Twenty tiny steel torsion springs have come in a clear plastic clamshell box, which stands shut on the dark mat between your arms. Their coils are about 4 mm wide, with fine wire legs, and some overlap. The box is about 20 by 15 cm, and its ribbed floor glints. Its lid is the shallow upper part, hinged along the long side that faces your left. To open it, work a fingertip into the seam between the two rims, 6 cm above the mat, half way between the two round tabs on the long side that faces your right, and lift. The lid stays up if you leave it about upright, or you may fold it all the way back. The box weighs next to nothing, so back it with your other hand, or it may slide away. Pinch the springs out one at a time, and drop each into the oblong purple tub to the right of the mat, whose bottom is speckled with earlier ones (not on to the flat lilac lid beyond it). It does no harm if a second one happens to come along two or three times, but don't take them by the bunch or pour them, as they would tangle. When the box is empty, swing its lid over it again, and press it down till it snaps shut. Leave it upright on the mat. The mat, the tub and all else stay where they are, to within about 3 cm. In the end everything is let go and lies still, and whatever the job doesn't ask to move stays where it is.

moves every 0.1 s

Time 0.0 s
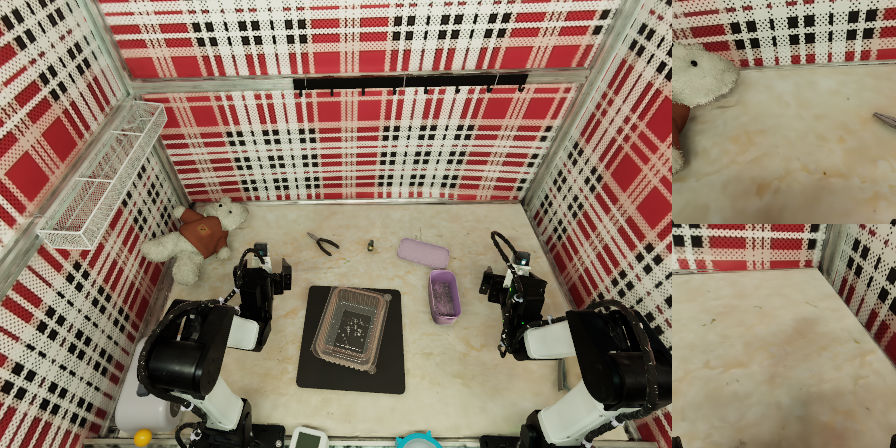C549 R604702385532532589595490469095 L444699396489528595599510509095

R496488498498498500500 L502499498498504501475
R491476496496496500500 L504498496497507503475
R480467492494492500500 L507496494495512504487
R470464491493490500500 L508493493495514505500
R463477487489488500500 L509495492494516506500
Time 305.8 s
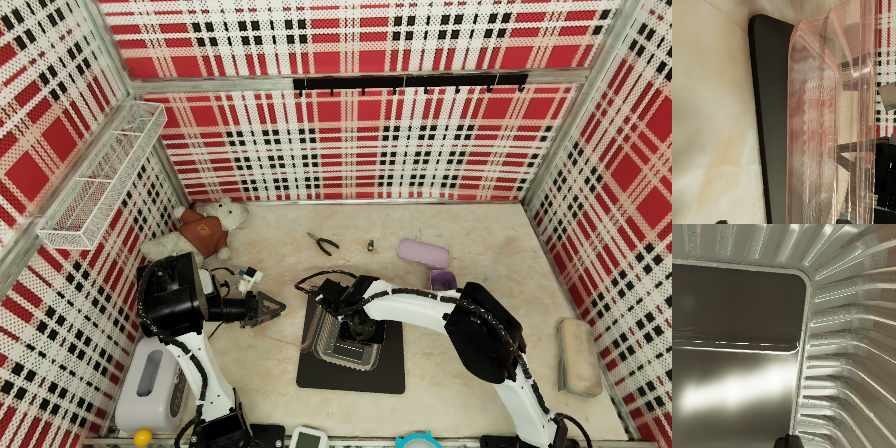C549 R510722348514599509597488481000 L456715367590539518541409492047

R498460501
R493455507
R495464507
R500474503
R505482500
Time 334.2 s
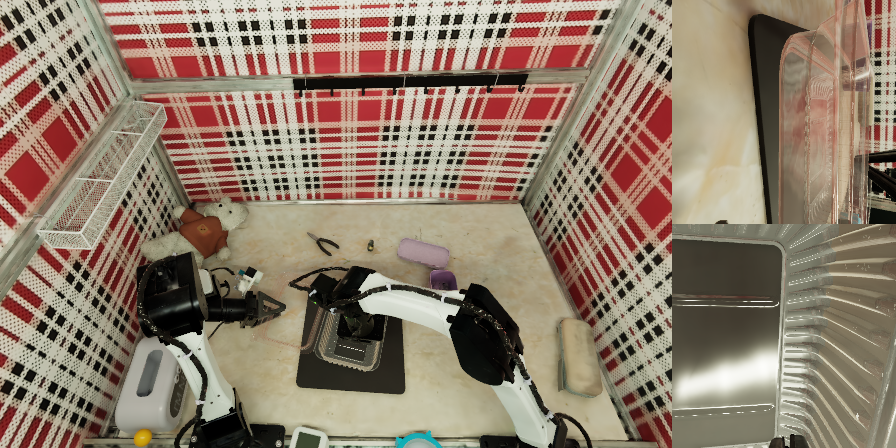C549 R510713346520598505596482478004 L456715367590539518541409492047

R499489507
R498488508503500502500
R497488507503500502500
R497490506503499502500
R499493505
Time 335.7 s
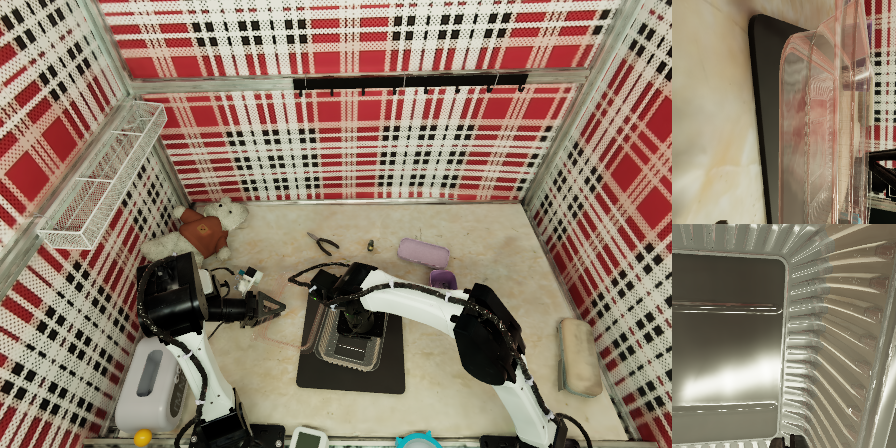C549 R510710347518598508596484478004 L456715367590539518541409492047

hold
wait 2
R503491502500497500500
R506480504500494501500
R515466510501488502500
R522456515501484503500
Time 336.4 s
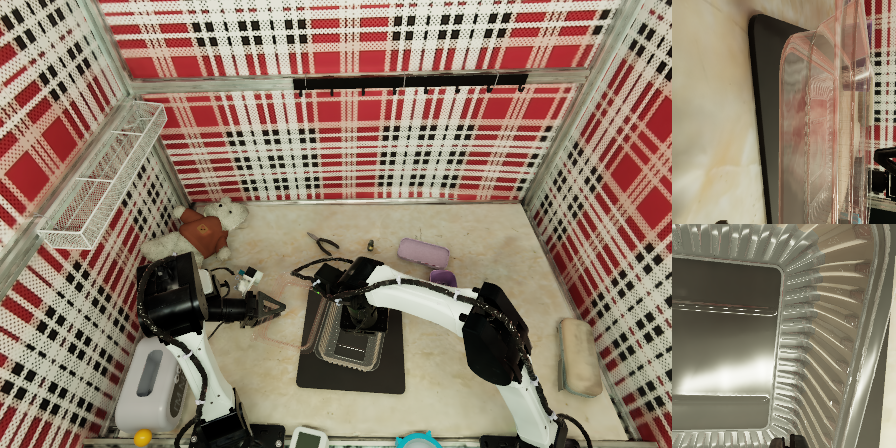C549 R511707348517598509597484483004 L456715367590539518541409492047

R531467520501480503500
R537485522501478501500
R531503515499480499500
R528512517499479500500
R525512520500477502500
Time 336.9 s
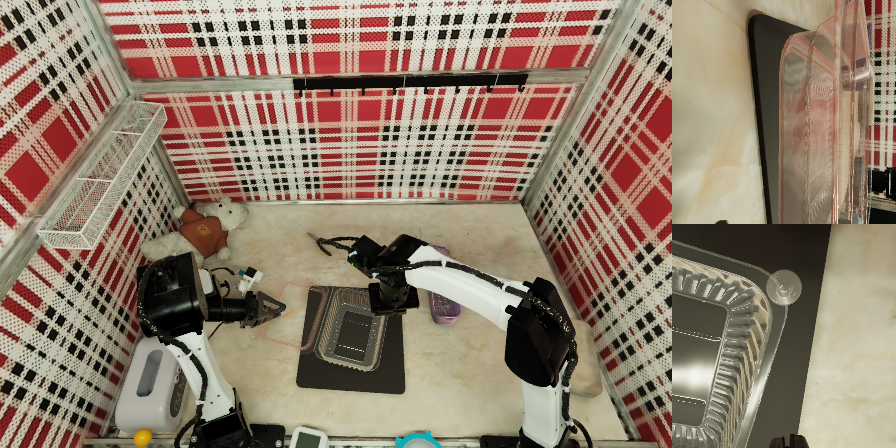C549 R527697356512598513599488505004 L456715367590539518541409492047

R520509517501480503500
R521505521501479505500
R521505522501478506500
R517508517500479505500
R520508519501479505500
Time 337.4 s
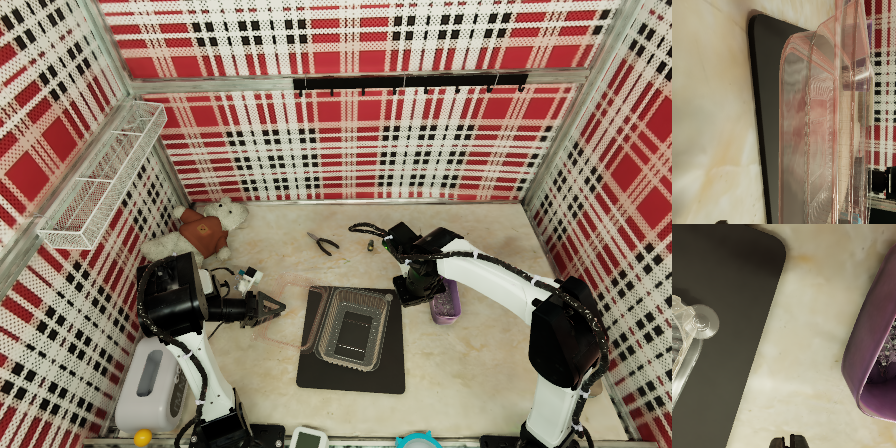C549 R541698364506599516596490525004 L456715367590539518541409492047

R521508520501477505500
R516508516500479505500
R519507519501478506500
R520507520501477506500
R516507516500479506500
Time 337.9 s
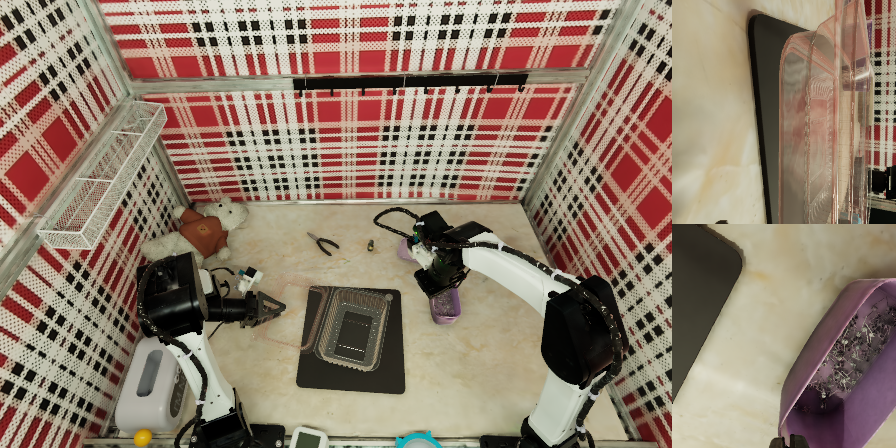C549 R553699372500599517589492545004 L456715367590539518541409492047

R519507519501478506500
R519508519501476507500
R515508516500478506500
R511517513500480506500
R504523510500481506500
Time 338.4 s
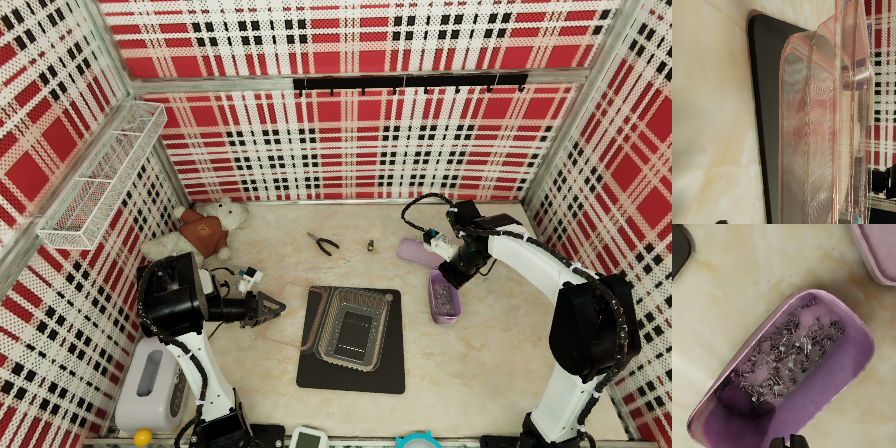C549 R565699378493598518578494562004 L456715367590539518541409492047

R500528509499482506500
R499532506498484505500
R497529504497489505500
R495528502497491504500
R493526501497493505500
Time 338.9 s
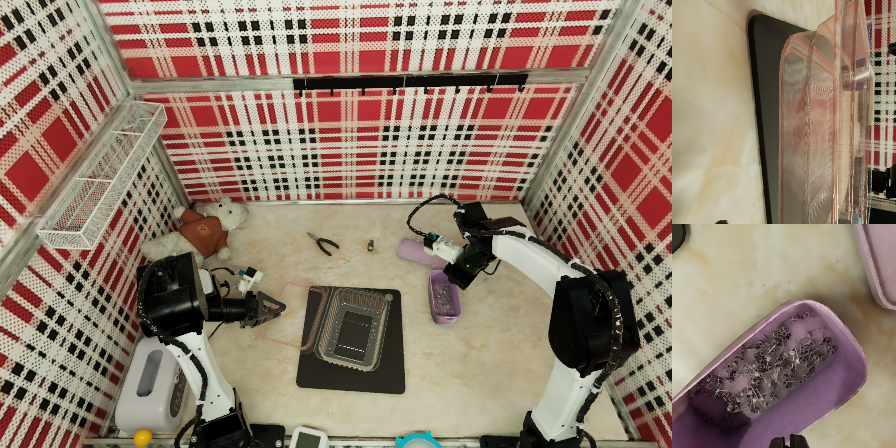C549 R567703381489598519569494572004 L456715367590539518541409492047

R493527500497494504500
R494528499496495504500
R494528499496495504500
R494528499496495504500
R494526499496496504500
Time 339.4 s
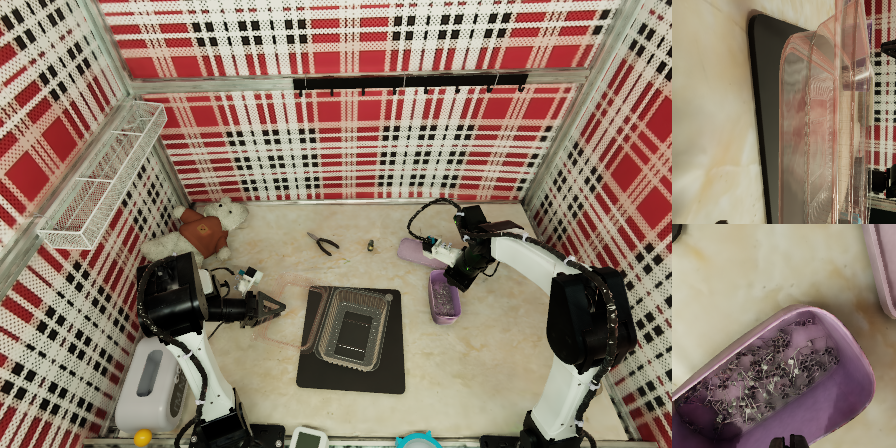C549 R568706381488598518566494575004 L456715367590539518541409492047

R494523498496497504516
R493520497496498504516
R494519497496499504509
R494518496496499504500
R494518496496499504500
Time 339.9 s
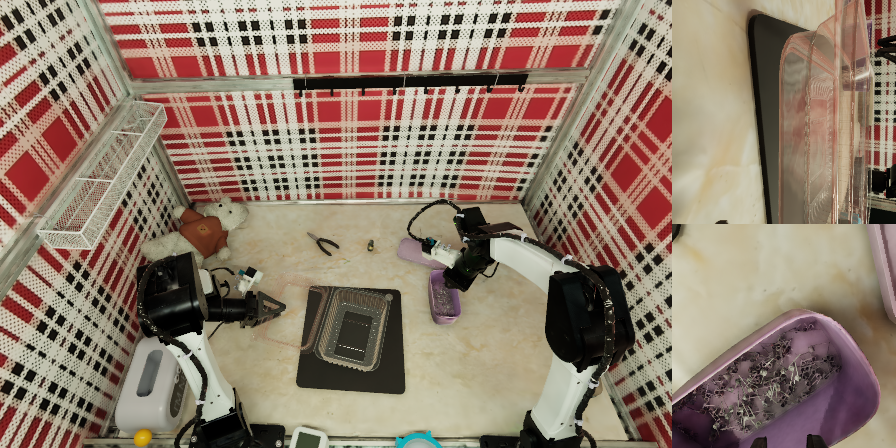C549 R567709382486597518564495576019 L456715367590539518541409492047

R495516496496499503500
R496510498498499502500
R497503500
hold
hold
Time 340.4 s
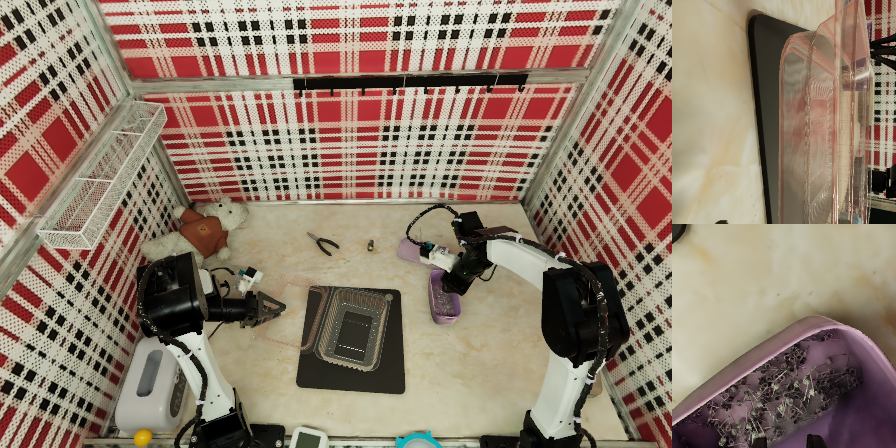C549 R566712381484597515564499577019 L456715367590539518541409492047

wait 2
R501487499500501500500 L501488500
R500475500500503501500 L503475500
R505458496503508502500 L504454500500500501524
R510442494506513504500 L505438500500500502525
R516443490508517506500 L508437500499500503535
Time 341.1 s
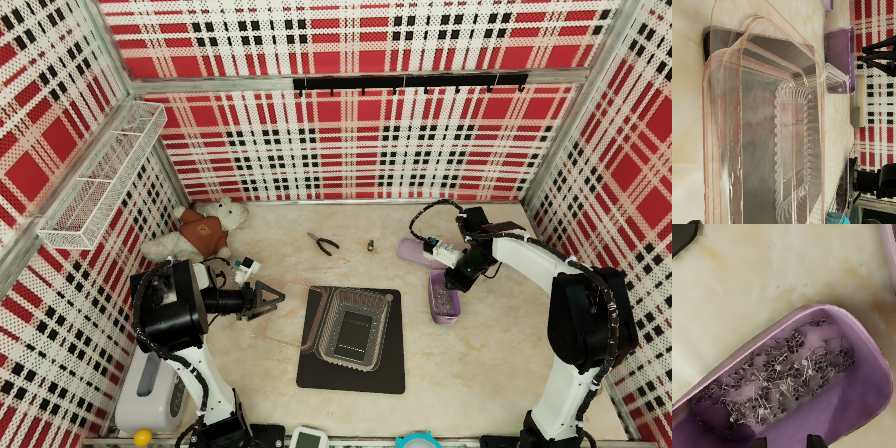C549 R568704380483597518568498573019 L456702368589540519543410488076

R519452487508519506500 L512444496497501503523
R519470484505519506500 L513454493495500503512
R518481482503518505500 L515459492495500504500
R517482484504518506500 L517459492496500505500
R516478488506518506500 L518459494497500506500
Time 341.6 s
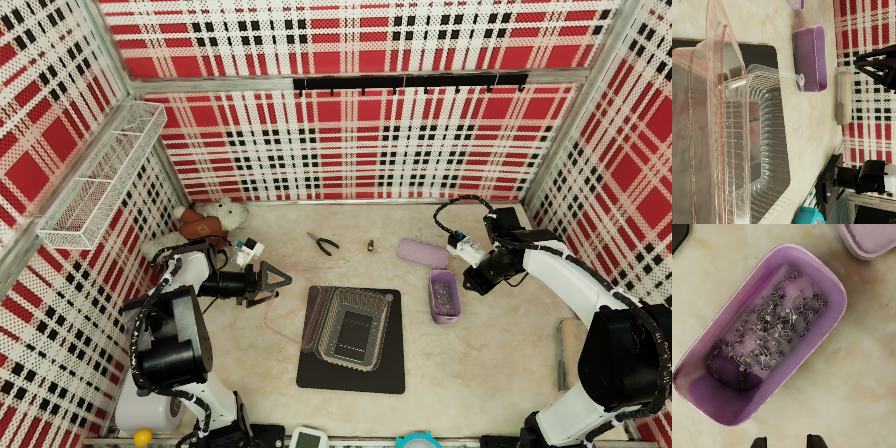C549 R575695372483595527582499558019 L462684366588544518546412487093

R513477492508516505500 L522462494497500507500
R510479496507513505500 L525465494497499507500
R509483497506511504500 L527468493497499508500
R506487499505509503500 L530473495498498508500
R503489500504506502500 L532477497499498508500
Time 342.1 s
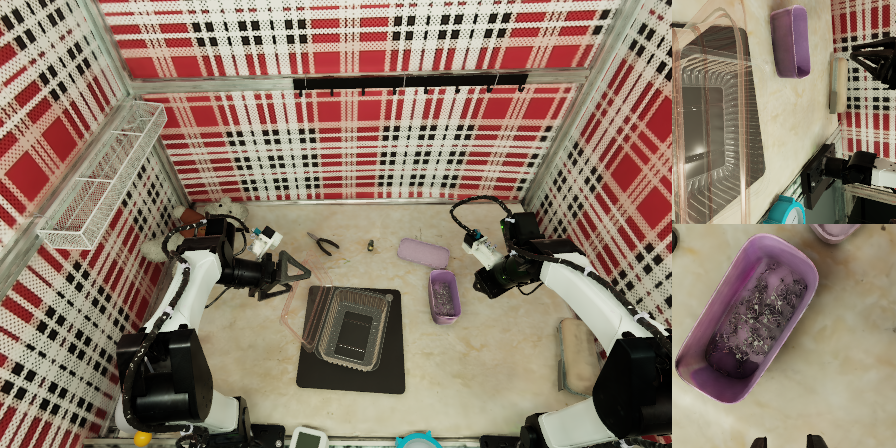C549 R578691369483593533588499547019 L474671361585551513552416488093

R501490502504504501500 L533480498501497508500
R501491503504503501500 L535485501502496509500
R501491503504503501500 L536489503504496509500
R501491503504503501500 L536492505505495509500
R501492502503503501500 L536498507505495510500
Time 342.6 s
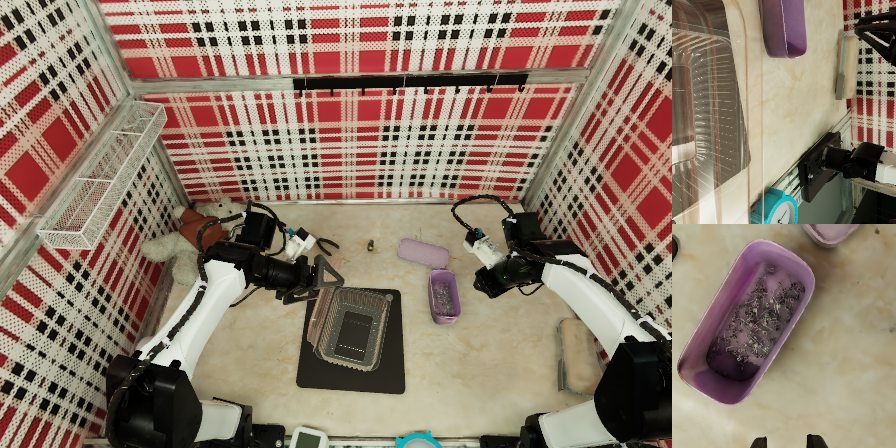C549 R578690369483592535589499546019 L489668355580559507559421487093

R501494502 L536503507506495511500
R501498501 L535506508506495511500
L534510510507495512500
L534515512507495513500
L534516514507495513500
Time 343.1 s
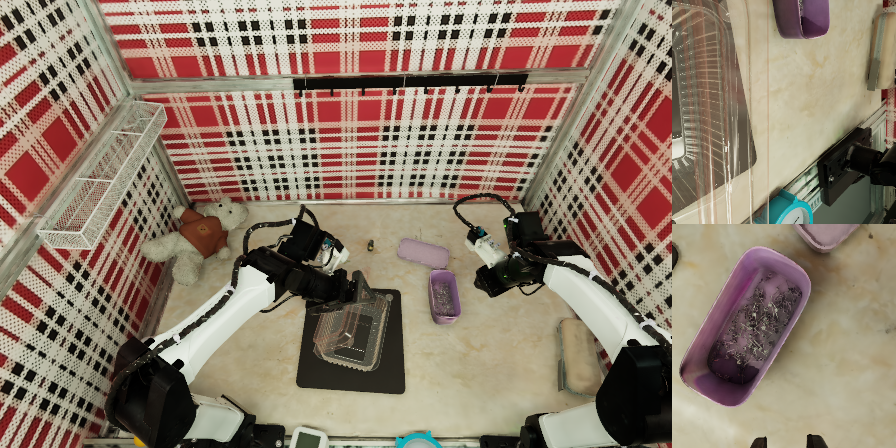C549 R578689369483592536590499544019 L505676348568573504572433484093

L532519515508495512500
L530521516508495512500
L528523515508496512500
L526524516508497512500
L523523516508497510500
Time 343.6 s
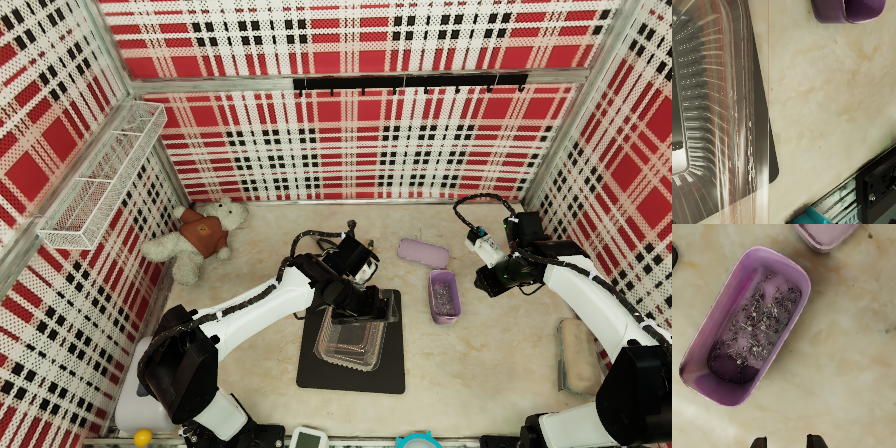C549 R579689369483592536590499544019 L515688346555584502583447481093

L518518517508497508500
L514515516507497507500
L513511516507497505500
L512509516507498504500
L510508515507498502500
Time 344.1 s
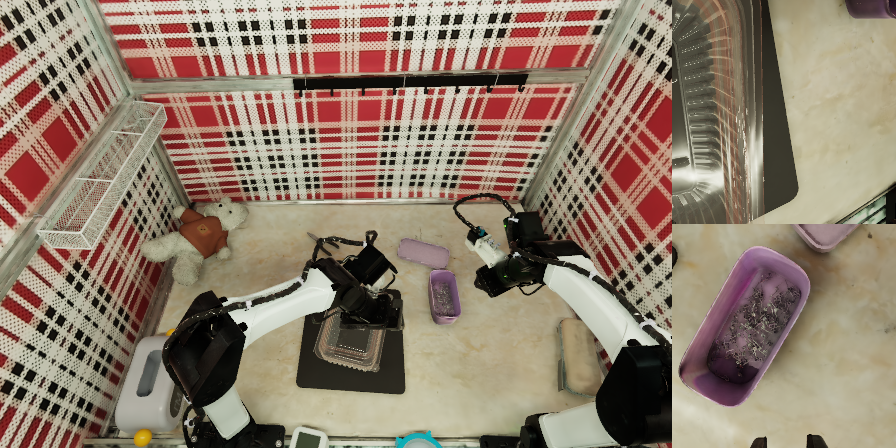C549 R579689369483592537590499544019 L518696346544590502588457479093

L509507514506498501500
L507507513506497500500
L507507512506498499500
L506508511506498499500
L505511509505498499500
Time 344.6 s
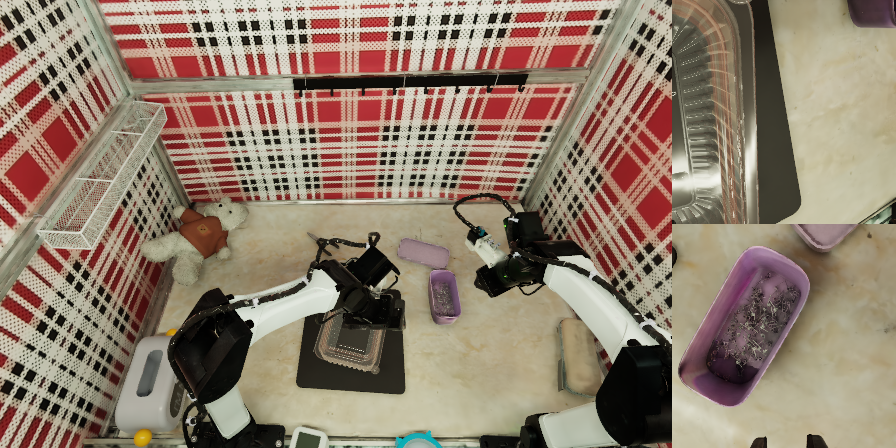C549 R579689369483592537590499544019 L520699347544590504588458479093

L504511509504498500500
L503511507504498501500
L501511506503498501500
L500511505503498502500
L500511505502498502500
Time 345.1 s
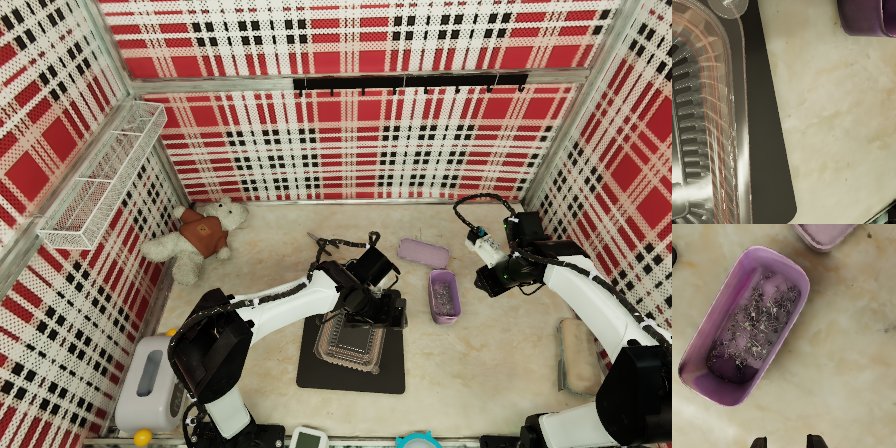C549 R579689369483592537590499544019 L521699348546589506587456478093

L499512504502498502500
L499511504502498502500
L498511503501498503500
L497511503501498503500
L497512502501498504500
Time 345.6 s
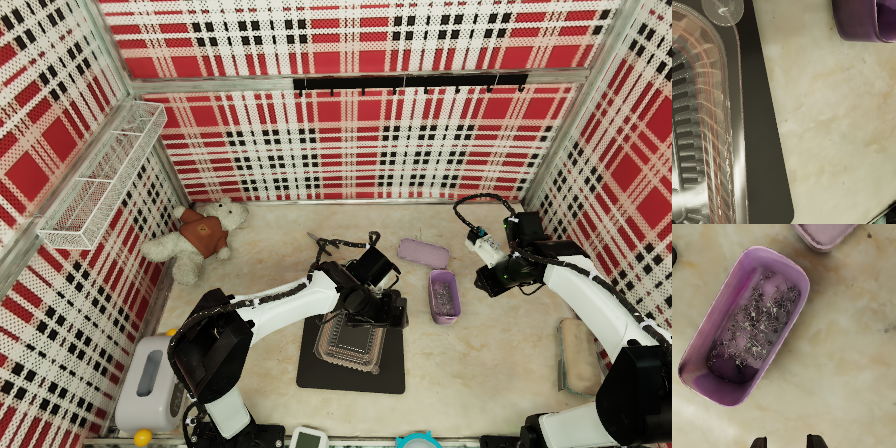C549 R579689369483592537590499544019 L522699349547588507587455478093

L497512502501498503500
L496511502501499503500
L496511501500499503500
L496511501500499504500
L495501501500499504500
L495491501500499504500
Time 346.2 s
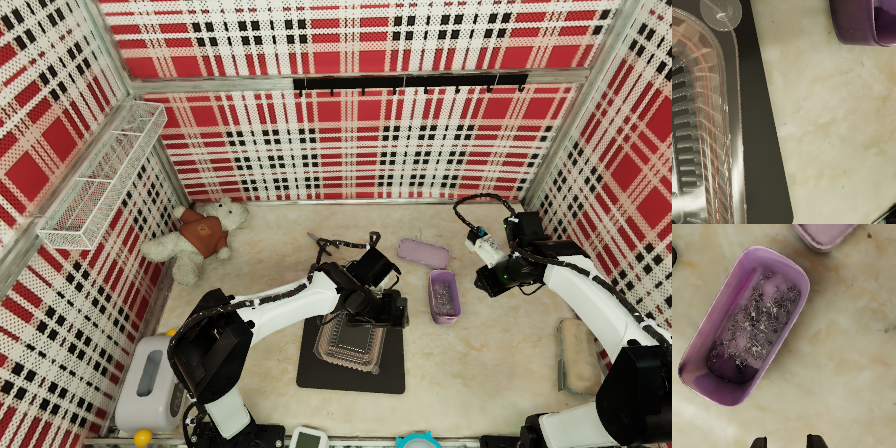C549 R579689369483592537590499544019 L522698349547588508587456478093

L484477503500499503500
L474463506
L467458511502499498500
L462454514504500495500
L464460510504501494500
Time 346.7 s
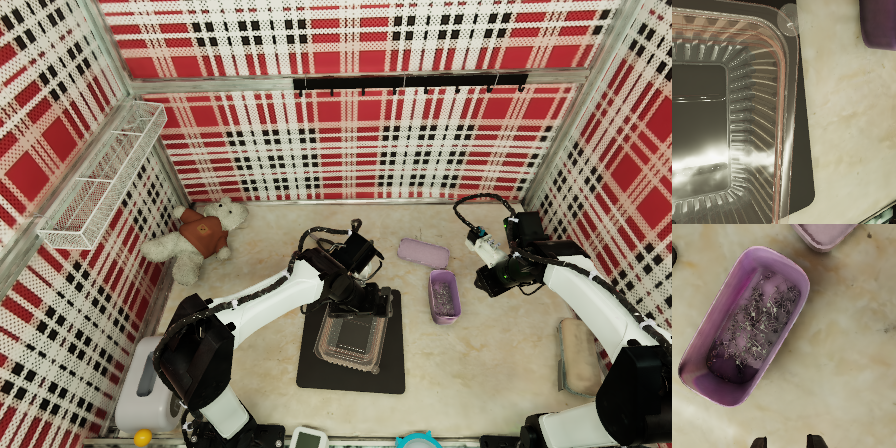C549 R579689369483592537590499544019 L510692353543590508589459482093

L469467506503503495500
L474472504502504495500
L479474503502504495500
L483474503503504495500
L488473502504504495500
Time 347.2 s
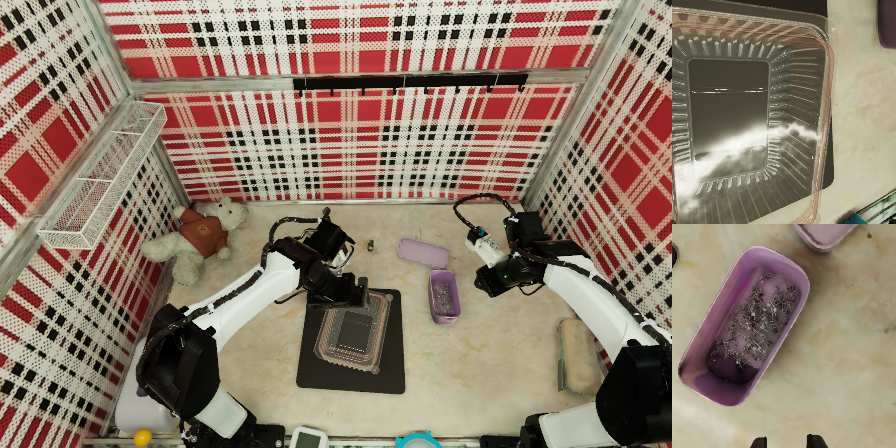C549 R579689369483592537590499544019 L500688355544590507589458483093

L491473503505503495500
L493474504505503494500
L494474504505502494500
L495475505505502494500
L495474505505502495500
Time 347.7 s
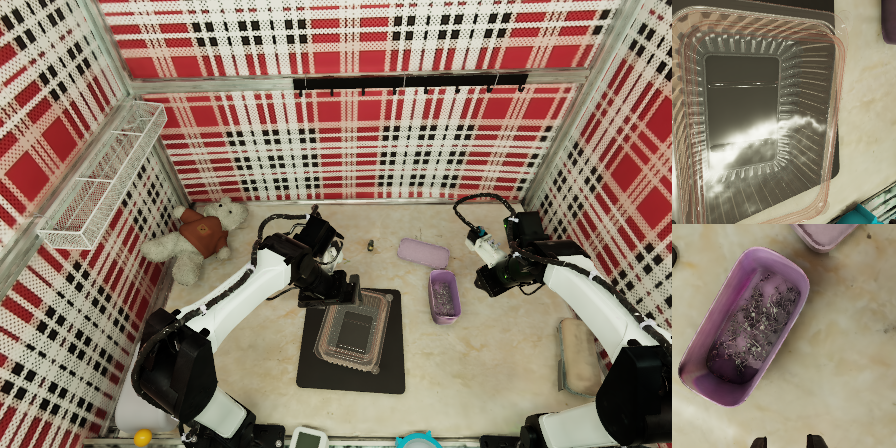C549 R579689369483592537590499544019 L495686355544589505589457483093

L495474505506502495500
L497475504506502495500
L500477503505502495500
L502478503505501495500
L503479503505501495500
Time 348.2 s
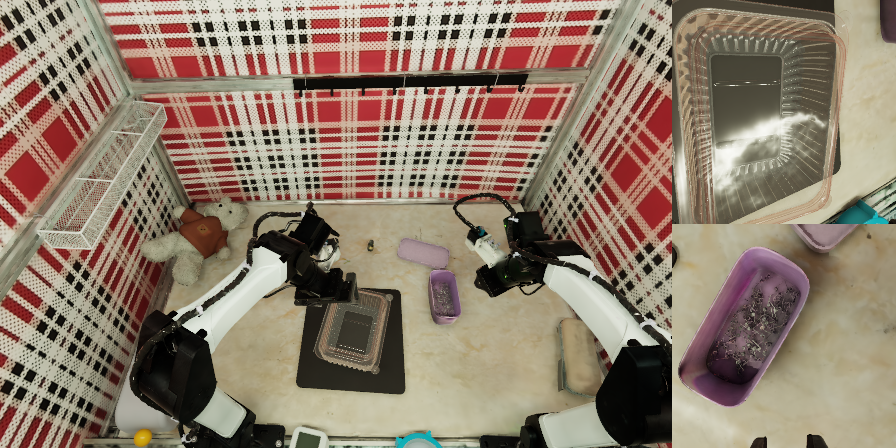C549 R579689369483592537590499544019 L494685356545589505588457482093

L502480504505501495500
L502479504505501495500
L502482504505501496500
L502488502504501497500
L501496500
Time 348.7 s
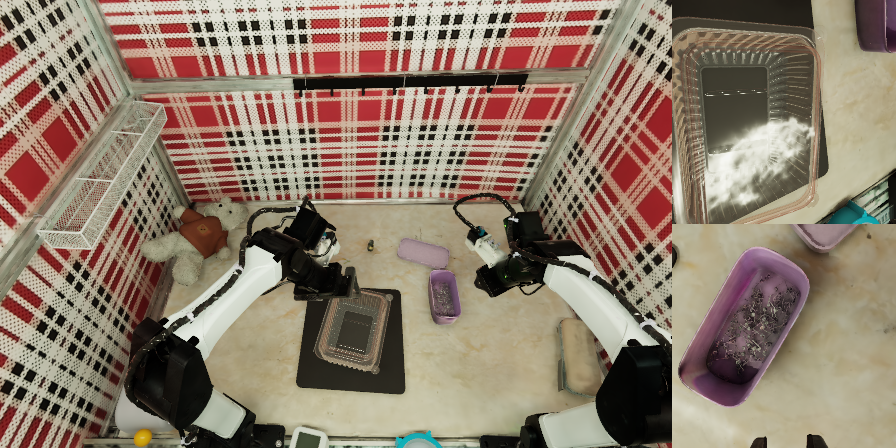C549 R579689369483592537590499544019 L494680357549587509586454479093

hold
hold
L500502501
L500502501
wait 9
L500502500
L499502499
L499502499
hold
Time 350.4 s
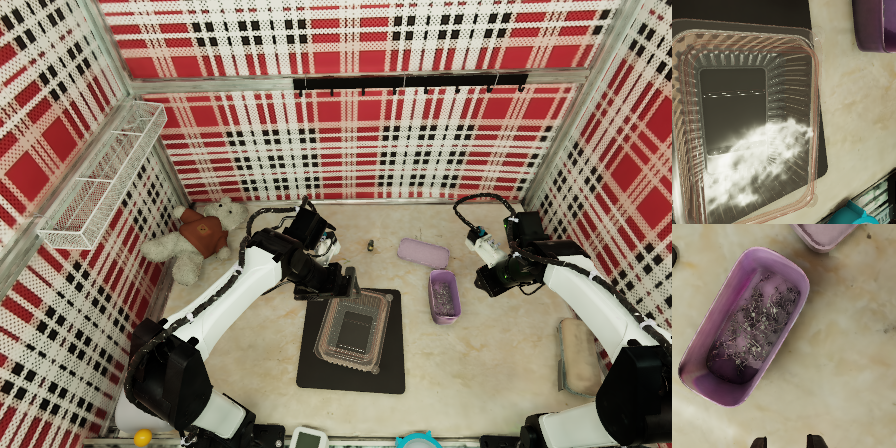C549 R579689369483592537590499544019 L495680357549587509586453479093

hold
hold
hold
hold
hold
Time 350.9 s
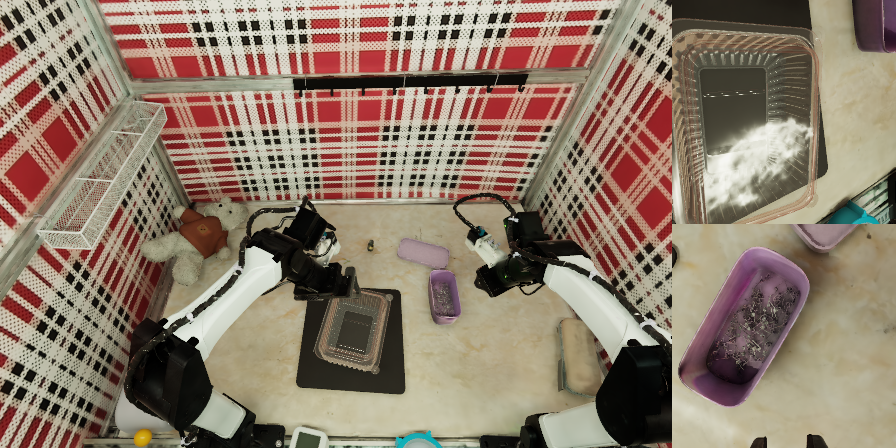C549 R579689369483592537590499544019 L495680357549587509586453479093

done
